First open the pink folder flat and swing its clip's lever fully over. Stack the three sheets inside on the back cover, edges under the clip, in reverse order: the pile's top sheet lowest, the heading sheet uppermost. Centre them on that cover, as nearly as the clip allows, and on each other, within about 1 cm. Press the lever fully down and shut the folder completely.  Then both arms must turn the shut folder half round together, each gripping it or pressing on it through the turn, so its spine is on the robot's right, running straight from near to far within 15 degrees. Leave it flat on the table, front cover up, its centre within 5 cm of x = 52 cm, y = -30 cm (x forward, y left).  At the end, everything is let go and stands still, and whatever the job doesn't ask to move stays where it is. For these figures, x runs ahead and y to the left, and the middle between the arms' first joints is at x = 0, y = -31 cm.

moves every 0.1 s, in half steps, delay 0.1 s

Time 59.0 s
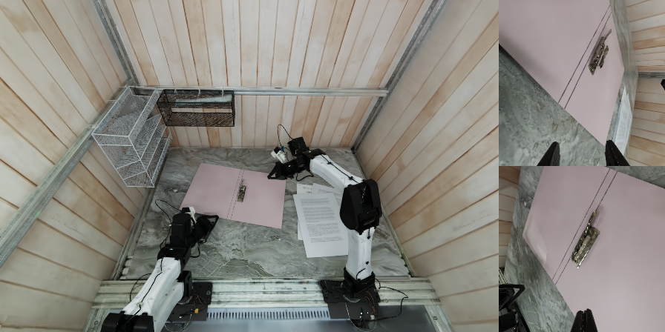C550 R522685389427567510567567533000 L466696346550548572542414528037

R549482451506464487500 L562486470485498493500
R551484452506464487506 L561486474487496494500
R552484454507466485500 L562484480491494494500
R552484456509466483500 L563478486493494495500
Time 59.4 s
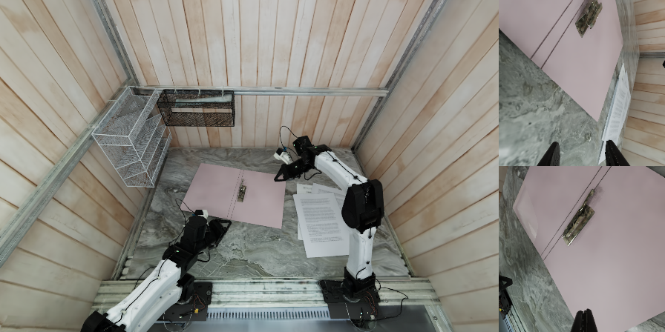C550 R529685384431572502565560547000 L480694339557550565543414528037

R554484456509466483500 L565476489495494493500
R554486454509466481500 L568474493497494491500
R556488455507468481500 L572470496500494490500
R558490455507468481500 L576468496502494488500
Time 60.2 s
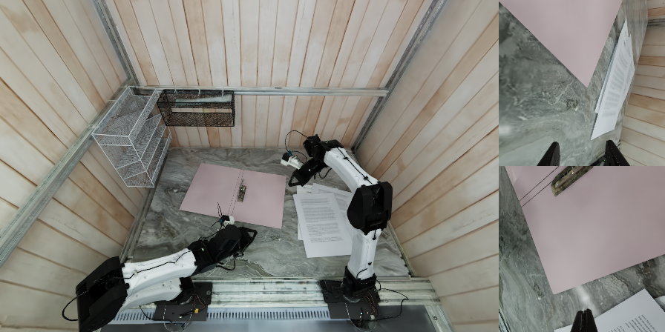C550 R545684377445584494554541574000 L505693330564554555547416528037

R557502449501470480500 L588472493503500484500
R560506447501470480500 L588478493503500484500
R560508447499470480500 L591478491503502484500
R560508447499470480500 L591480491501502484500
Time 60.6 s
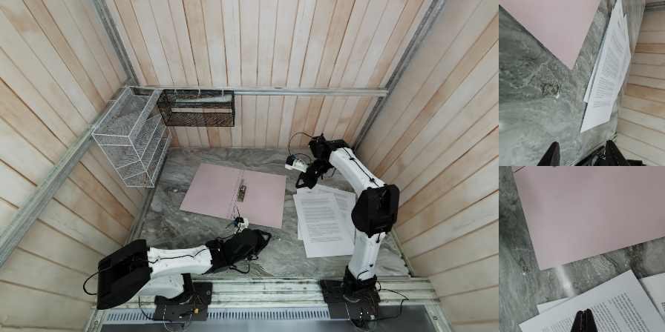C550 R553684373454589494545530584000 L519693326568552551546415526037

R560508447499468480500 L591486491501502484500
R560508445499468480500 L591490491501502484500
R558508447499470480500 L591496489500504486500
R558508447500470478500 L586506492498504486500
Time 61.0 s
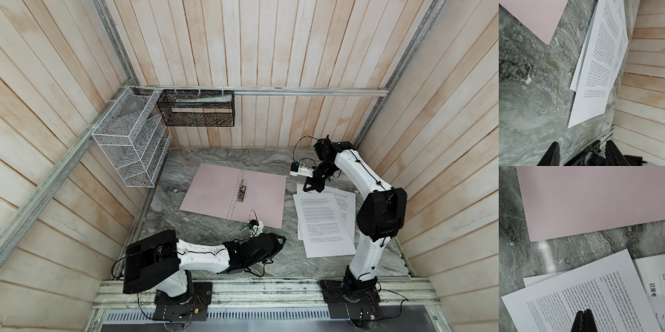C550 R561684370463593493534520592000 L533694323572550548544414524037

R560510447500470478500 L586514494498506486500
R557510449499470480500 L580522493498506486500
R543508459496478485500 L558512493498504488500
R545508461499476484500 L535512496498502488500
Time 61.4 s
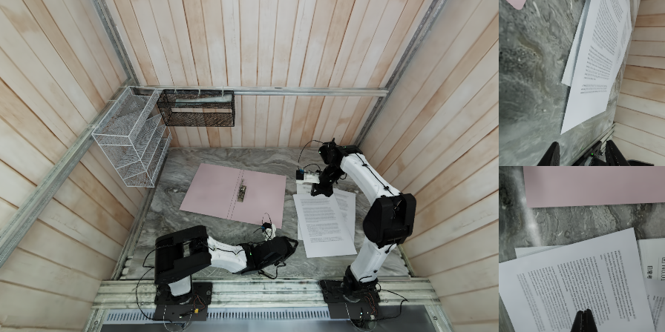C550 R569685365473596494522512597000 L544700322575549545544413522037

R547510459499476482500 L520512499500500488500
R552512456499476482500 L514524500500500490500
R540508464496482485500 L506522499497500493500
R534508469496484487500 L502512498
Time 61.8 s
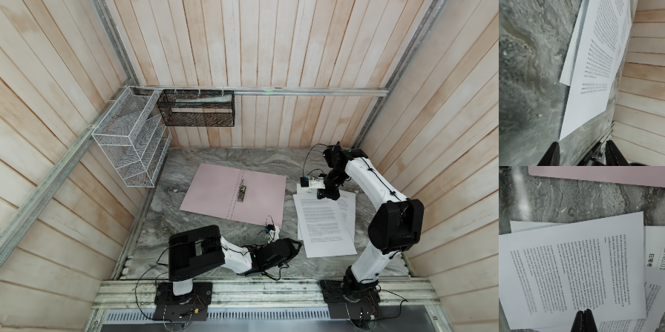C550 R575686362481598496511506599000 L548703322577546544541411521037

R529510470494486489500 L500504498
R530510466494488489500 L498506498
R528508468493488491500 L496508497
R526506468493490491500 L496510497
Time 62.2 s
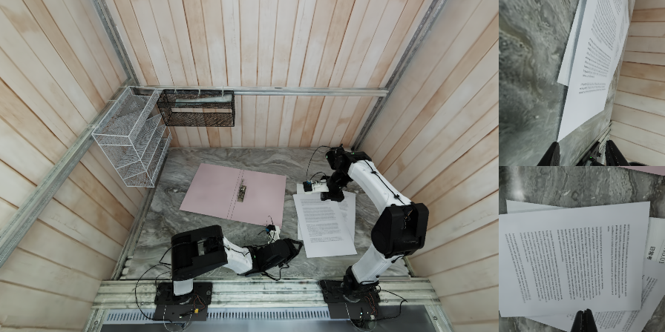C550 R579687360486599498504502600000 L548703322578544544539410521037

R525508470493490491500 L494512497
R525508470493490491500 L496510497
R521508471491494492500 L496508499
R516508474491496494500
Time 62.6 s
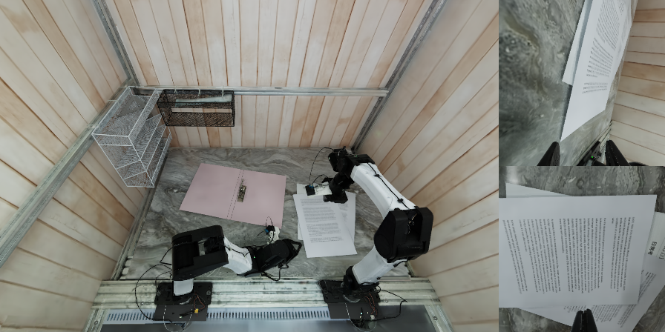C550 R582687359489599501498499600000 L548704321578545544539411523037

R510508475488500496500
R508508475486500498500
R508506475486502498500
R508506475486502498500
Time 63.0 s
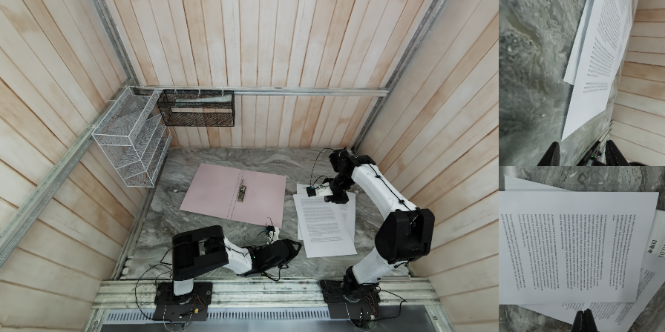C550 R582687359491600501496498600000 L548704321578545544539411523037

R506506477488502498500
R503506480490502498500
R502506486492502499500
R502504490
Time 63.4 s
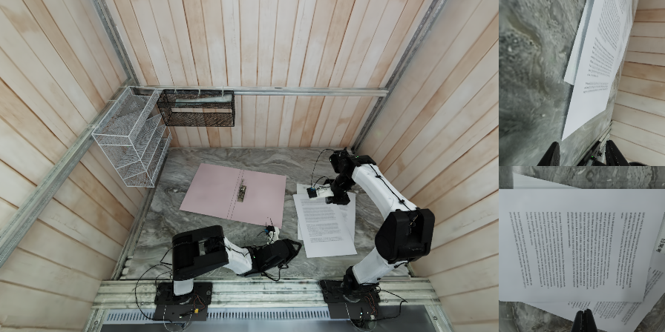C550 R583687357491600498496502600000 L548704321578545544539411523037

R501502496
hold
hold
hold
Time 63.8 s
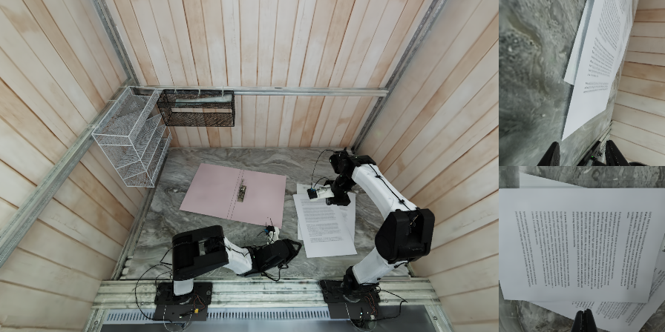C550 R583687356492600496496504600000 L548704321578545544539411523037

hold
hold
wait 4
R525516506500500502490
R551532511
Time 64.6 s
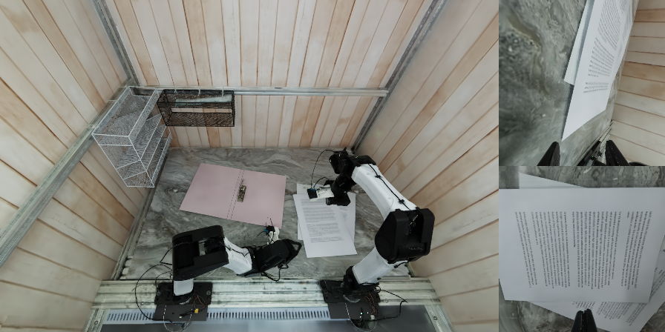C550 R584687356492600496497504600000 L548704321578545544539411523037

R559538514
R558544518503492505500
R555544521505488505500
R551540521505488505500
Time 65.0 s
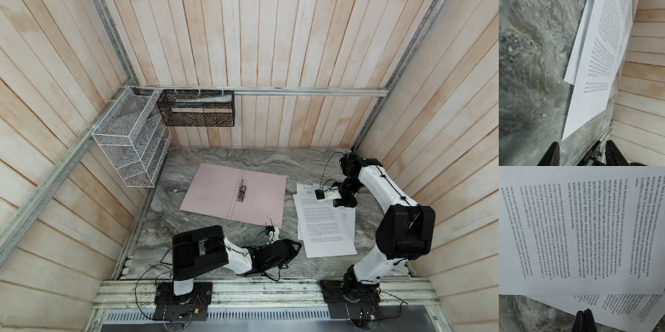C550 R594693356491599494501506600000 L548704321578545544539411523037

R549546522505488507500
R547552522507488507500
R541550519507490507500
R534558518507490507500 L506502501
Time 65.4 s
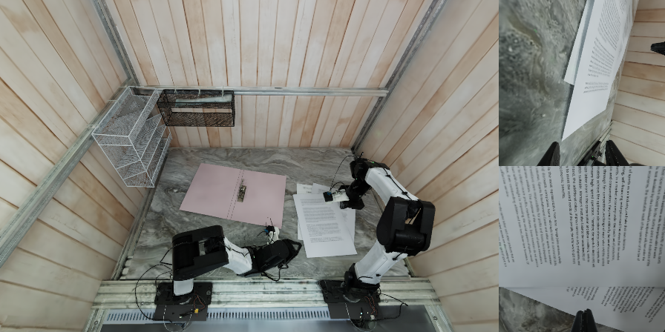C550 R604701358490599493501507600000 L548704321578545544539411523037

R523558520507490507500 L510506504
R517558517507490507500 L513506504
R511544516507490505500 L515498505
R504536515509492506500 L525492506
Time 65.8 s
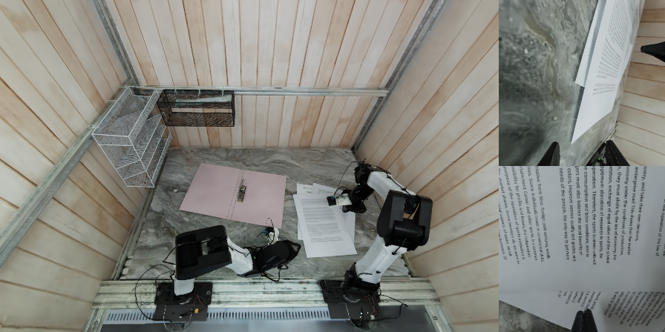C550 R609711359489599492500508600000 L547707321577548543541412523037

R498530514508492503500 L531488509503498494500
R494524511505494505500 L531486509503498494500
R494520509505494505500 L529490511503498494500
R492516509505496505500 L527490511503498494500
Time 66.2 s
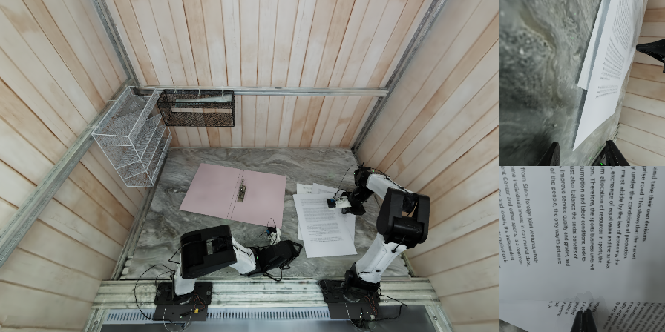C550 R610715360489599494498506600000 L550709322577548543542412523037

R493512505503496505500 L525492510503498494500
R493514505503496505500 L521490510503498494500
R493518505503496505500 L517486509503498494500
R491520503503496505500 L515488509503498494500
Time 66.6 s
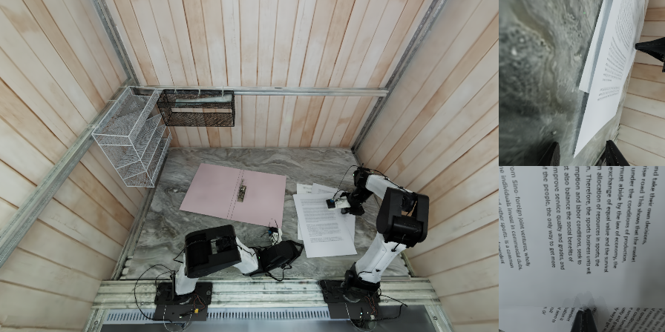C550 R610717360489599495498505600000 L551710322577547543541412523037

R491522503503496505500 L513490508
R493514503503496505500 L513490506
R493508505503496505500 L511490506
R493508505503496505500 L509490506
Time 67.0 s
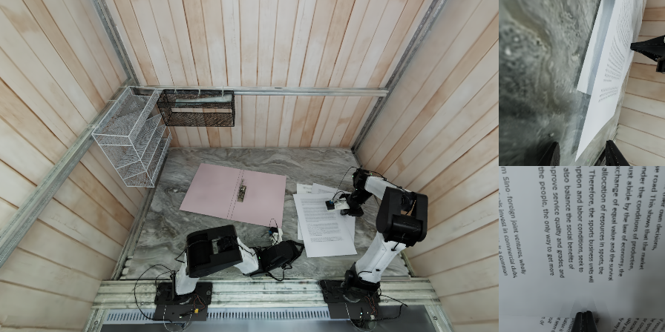C550 R610719360489599495498505600000 L552710322577546543540411523037

R493508505503496505500 L509490508
R493508505503496505500 L509490506
R493508505503496505500 L509492506
R493506505 L505492505
